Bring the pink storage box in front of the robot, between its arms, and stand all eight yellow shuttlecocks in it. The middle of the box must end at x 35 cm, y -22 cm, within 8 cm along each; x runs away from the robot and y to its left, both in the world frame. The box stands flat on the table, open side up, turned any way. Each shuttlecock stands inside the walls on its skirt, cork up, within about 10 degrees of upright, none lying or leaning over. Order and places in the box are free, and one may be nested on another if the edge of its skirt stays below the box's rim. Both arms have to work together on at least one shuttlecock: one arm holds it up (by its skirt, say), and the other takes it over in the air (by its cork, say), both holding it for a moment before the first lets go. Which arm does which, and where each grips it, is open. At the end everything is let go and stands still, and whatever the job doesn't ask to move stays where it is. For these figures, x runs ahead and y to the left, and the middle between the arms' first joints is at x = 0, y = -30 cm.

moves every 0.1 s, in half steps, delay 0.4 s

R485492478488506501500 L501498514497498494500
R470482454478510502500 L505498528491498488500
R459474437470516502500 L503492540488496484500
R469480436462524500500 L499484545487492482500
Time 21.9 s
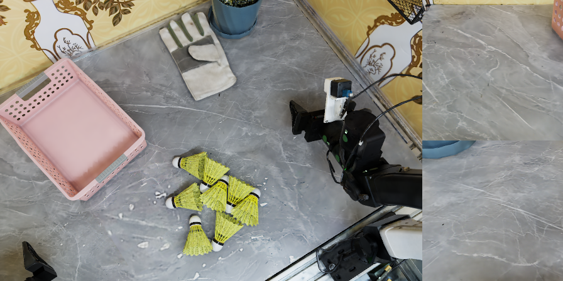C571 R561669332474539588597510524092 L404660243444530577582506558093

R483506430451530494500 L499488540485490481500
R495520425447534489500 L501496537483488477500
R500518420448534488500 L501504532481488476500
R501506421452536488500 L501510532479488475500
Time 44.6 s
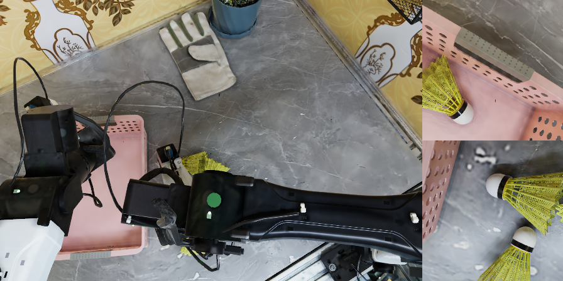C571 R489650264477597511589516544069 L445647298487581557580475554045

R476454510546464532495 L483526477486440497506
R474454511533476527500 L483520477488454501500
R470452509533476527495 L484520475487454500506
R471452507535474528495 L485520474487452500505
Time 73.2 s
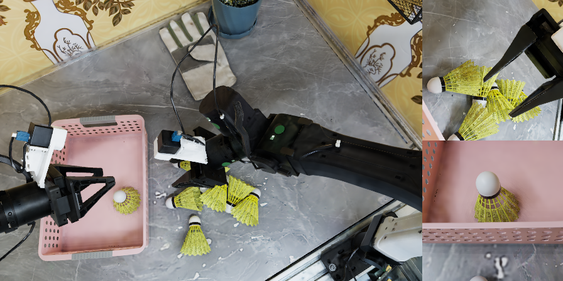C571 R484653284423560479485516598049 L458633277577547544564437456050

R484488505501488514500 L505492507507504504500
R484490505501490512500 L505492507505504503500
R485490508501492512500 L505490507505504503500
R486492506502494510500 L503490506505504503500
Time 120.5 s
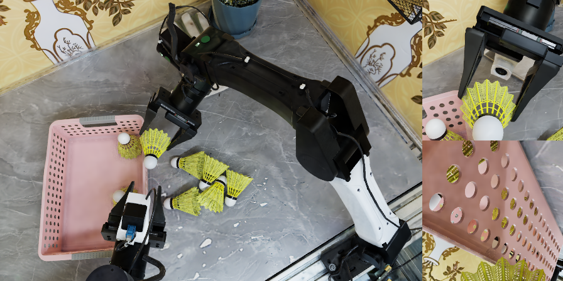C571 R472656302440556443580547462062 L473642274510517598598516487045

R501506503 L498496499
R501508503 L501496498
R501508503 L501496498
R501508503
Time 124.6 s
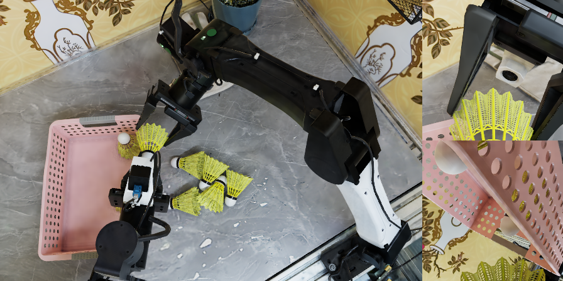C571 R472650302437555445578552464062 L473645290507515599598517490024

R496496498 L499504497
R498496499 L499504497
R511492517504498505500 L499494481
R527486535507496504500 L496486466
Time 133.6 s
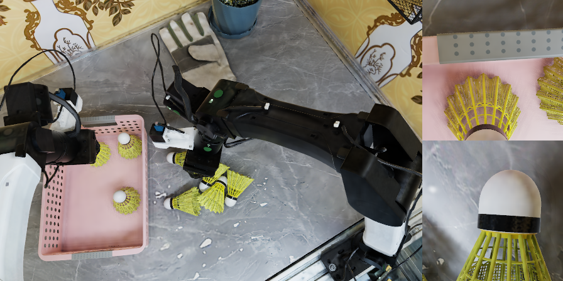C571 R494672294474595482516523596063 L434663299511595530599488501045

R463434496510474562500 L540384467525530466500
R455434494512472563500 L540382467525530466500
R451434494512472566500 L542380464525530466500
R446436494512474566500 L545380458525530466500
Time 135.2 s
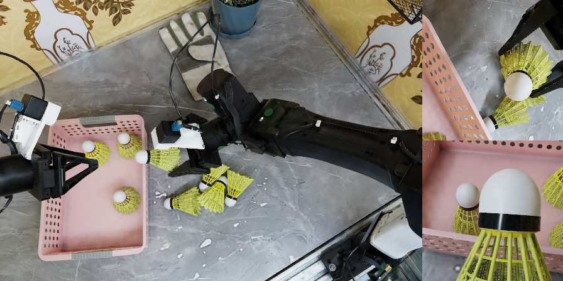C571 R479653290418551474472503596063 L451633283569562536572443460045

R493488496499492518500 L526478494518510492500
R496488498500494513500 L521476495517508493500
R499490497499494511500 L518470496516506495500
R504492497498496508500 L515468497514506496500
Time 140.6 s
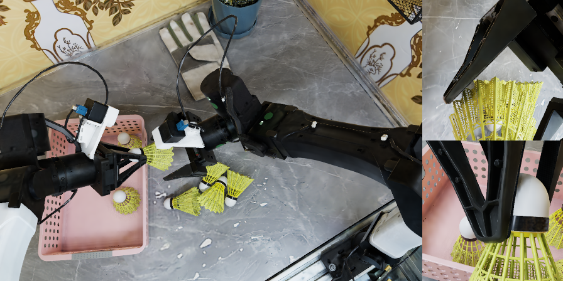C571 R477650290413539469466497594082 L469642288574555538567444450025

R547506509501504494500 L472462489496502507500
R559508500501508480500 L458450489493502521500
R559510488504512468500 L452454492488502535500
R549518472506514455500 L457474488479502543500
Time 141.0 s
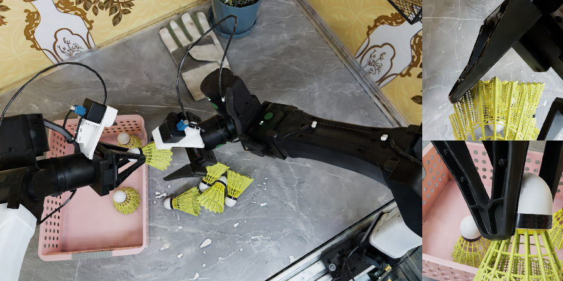C571 R477650290413539470466498594082 L469642288574555538567444450025

R545532463505518448500 L457500486469502549500
R541538458505518444500 L451530485462500550500
R540534464506520442500 L447544485459500551500
R540528472508522443500 L451566481458500552500
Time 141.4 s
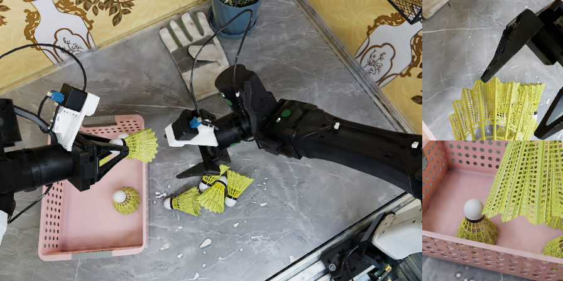C571 R485648290415545474470499596082 L463629289568561541573454449025

R544524474508524443500 L457582479460500553500
R545524474509524446500 L462590477462500550500
R544522478509524450500 L466584484468502546500
R540518485508522456500 L467572494476502541500
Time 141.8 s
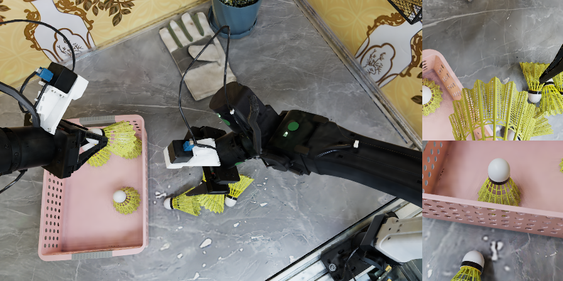C571 R490651282426565480476502597082 L455625291550578538583469454025

R530512495505518469500 L474554497482502529500
R526508498505514473500 L480548499482502525500
R522506498505512478500 L482548499483502523500
R517504493505510478500 L484550500483502523500
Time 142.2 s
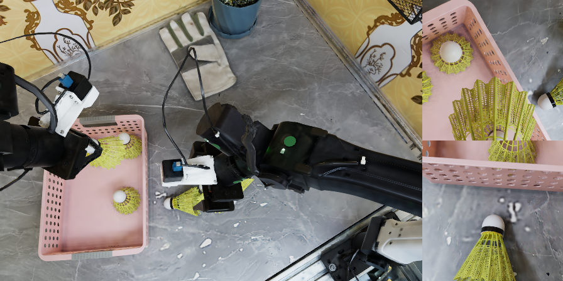C571 R494653276442581488484504599082 L451633288531591527589482458025

R515506492504510480500 L487548500484502521500
R515506492505510478500 L487548500482502520500
R515510492505508478500 L486552501482502520500
R512510495505506482500 L490548502483502514500
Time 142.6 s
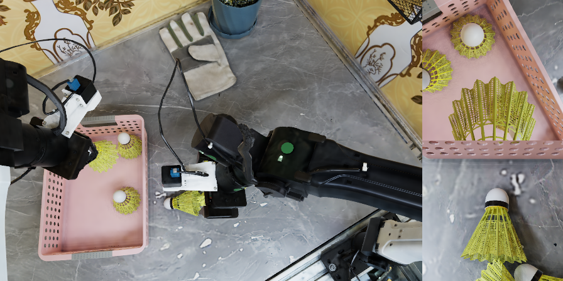C571 R497654275451587492490504599082 L448636288520595523591491458025

R509512500503506486500 L494540499487502511500
R507514504502504488500 L496532498489500508500
R503512506503504490500 L498530499490502506500
R502510505502502492500 L498528499491502504500
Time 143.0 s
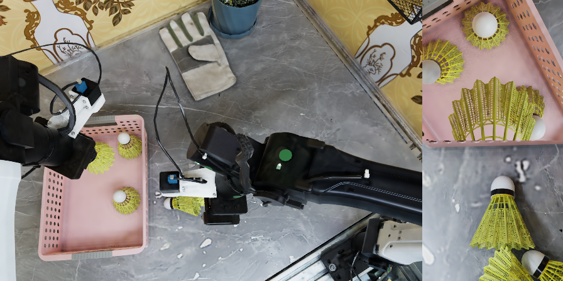C571 R499653272457590495493503600082 L446638288512597520591497458025

R500510504502502492500 L500528500491502504500
R501510503501500494500 L500526500490502502500
R502508501 L501524498492502502500
L499514497
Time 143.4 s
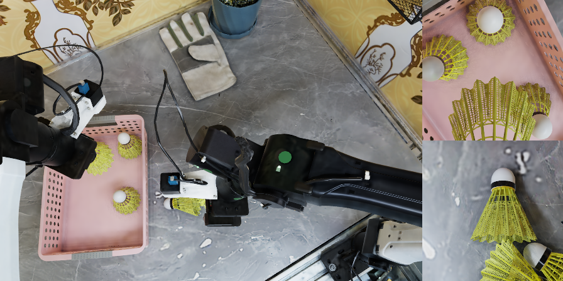C571 R500653272459591496495502600082 L446639288509598519591499458025

hold
L501494498
L501494498
L501494498
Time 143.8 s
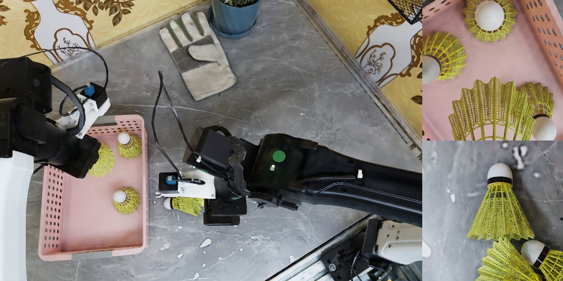C571 R500655273462592496495502600082 L446643289508598515591499458025

L501494498
L500494500
L500494500
L500494500
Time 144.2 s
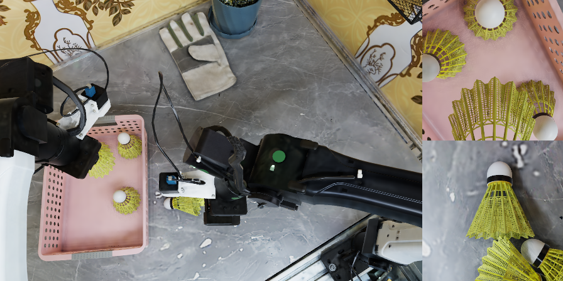C571 R500655273462592496495502600082 L446643288508599514591499458025

L500494500
L502494501
L500494500
L500494500
L500496500
L502496501
L500496500
L500496500
L500496500
R493524501 L507520504501498498500
R486550501 L512546507500500496500
R481574501 L512570507
R481588501 L509580512504498493500
R476584503502500501500 L505578516507498495500
R469576504 L503570520511498497500
R469564504503500506500 L503556524513498498500
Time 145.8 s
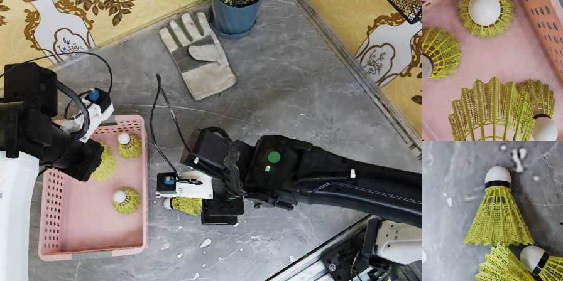C571 R499658273462592496495502600082 L446648287508599512590498457025

R473558504503502506500 L502548522511498497500
R479544505503504504500 L501536519511498497500
R484536505 L501530514508498498500
R491528504 L502524510506498497500
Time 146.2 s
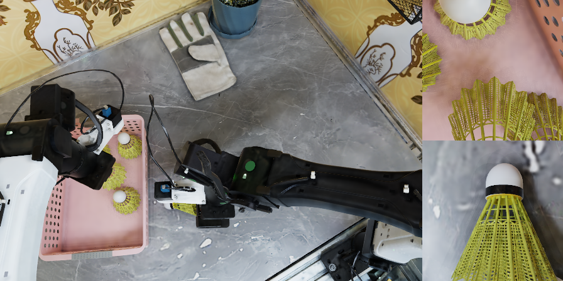C571 R495673272464593495493503600082 L447663286510599510590495457025

R495526504 L502518508506498497500
R500520504 L503512506
R505518503 L504506502
R508516502501504498495 L503502504502498496521
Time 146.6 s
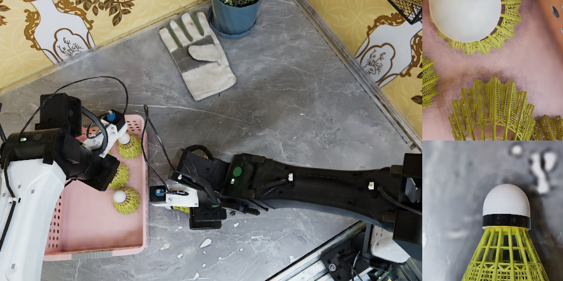C571 R492678273462592495492502600082 L447668288510599513590497457025

R511514501501504498495 L503502499501498498521
R511514501499504497490 L503502499499498497513
R512514499500504496490
R509510500499504497490
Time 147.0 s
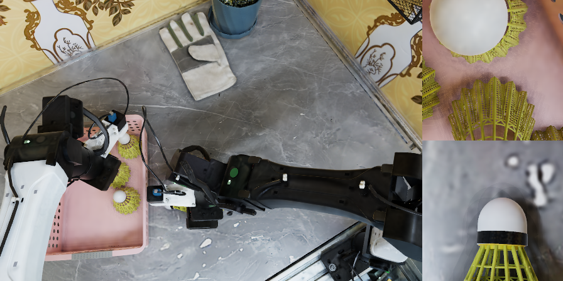C571 R490679273461592496492501600081 L447670288510598514590497457029

R506506501501502498490 L503502499
R504504500501502498490
R502502501500500500490
R503502499498500499495
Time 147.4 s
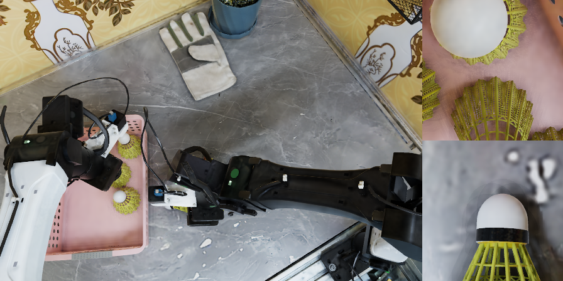C571 R491680273461592496493501600068 L447670289510598515590497457045

R503502499498500499495
R504472500501500498495 L500478496502500496500
R504442500501500498505 L498454495501502494500
R502418501501500507500 L499436493506504480500
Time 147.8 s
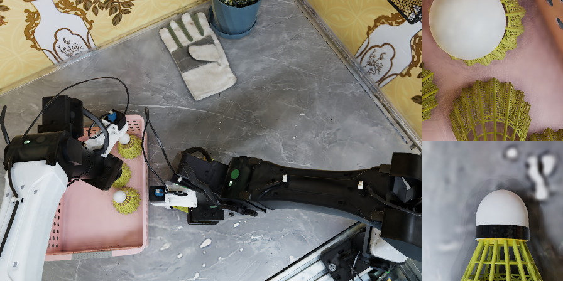C571 R491681273461592496494501600063 L448670289511598515590496457045

R495396502500498516500 L497424496513506468500
R489390503502496535500 L498422492516508458500
R485396503501496548500 L503426490517512455500
R483408507502494556500 L516428491518514453500
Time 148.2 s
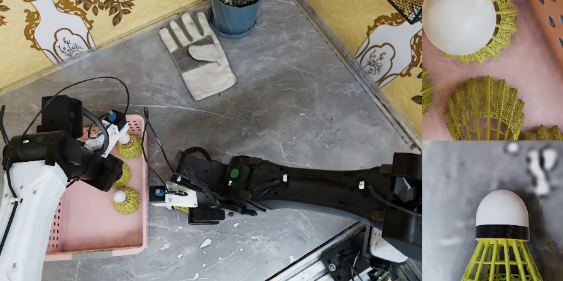C571 R492679273464593496494502600063 L448668288513598514590494457045

R476418515502492560500 L526428489519516451500
R459418526503492565500 L529426488520518450500
R449416532506490569500 L530424487521516448500
R442416537507488572500 L530422487523516449500
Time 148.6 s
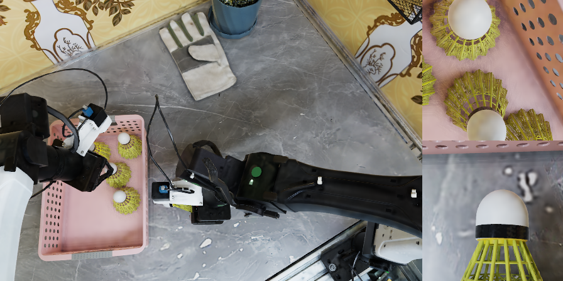C571 R493667272450586497494500600063 L447658287534592521587478456045

R440414540508488574500 L532420483523516449500
R440416540509488573500 L532424483522514451500
R444422536510488566500 L529430484519514456500
R450432530509488559500 L524440485518512462500
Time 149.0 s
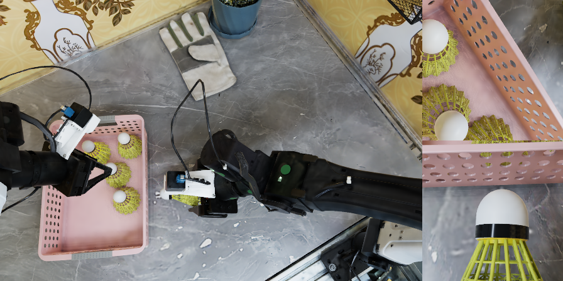C571 R491663276433574497495500600063 L449651285553581525579463451045

R463442519508490545500 L516452491515508472500
R468444517507492538500 L513458493513506475500
R473444517506492535500 L510462494511506479500
R476452519505494532500 L509462491511506479500
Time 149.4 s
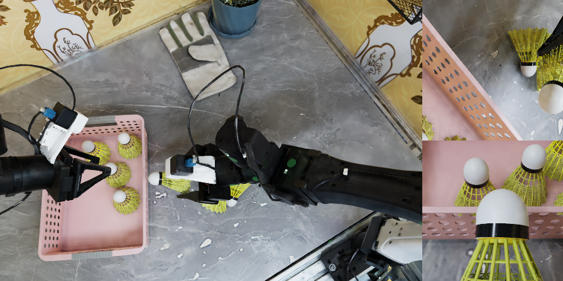C571 R485658282414551496493496600063 L453642283572564528566450444045

R481460519505496532500 L506464492511506479500
R482462517506496531500 L506464494511504479500
R483460518506496531500 L505466496510504481500
R487458516505496525500 L504472497510504485500
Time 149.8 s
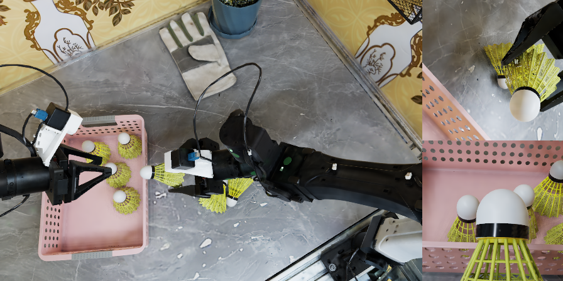C571 R481655284408540495491494599063 L455638282578556528560446441045

R490460510505496521500 L503478499508502489500
R494464508505496516500 L500484500506502492500
R494472506505496512500 L497488501506500494500
R496478507504498509500 L497490501505500496500
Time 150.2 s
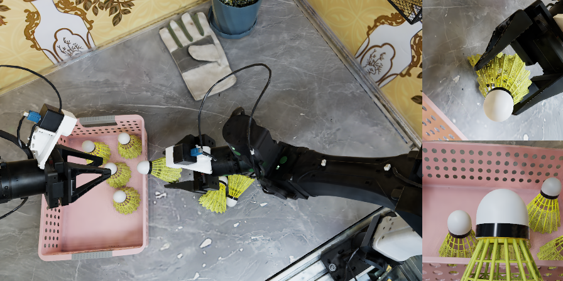C571 R479654286405532494492493599063 L456635281582549529555444438045

R496480507502498508500 L497490501505500496500
R497482505502498508500 L497492501
R498486504 L498494499
R496488503 L500496500
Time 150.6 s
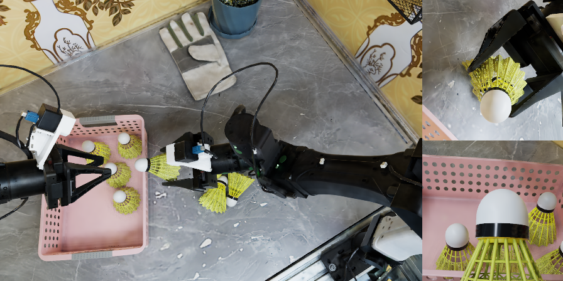C571 R479652286404528494491492599063 L456634281583547529554444438045

R497492501
R497496501
R499496502
R498498504
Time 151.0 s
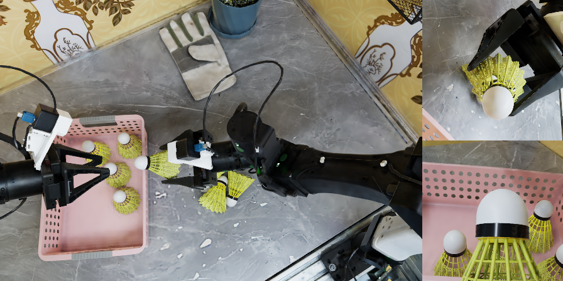C571 R479650287403525493490490599063 L456633281584545530553444437045

R499496502
R499498502
R499498502
hold
L520514504
L543526509
L559536513
L568534516
L556526523
L541522524
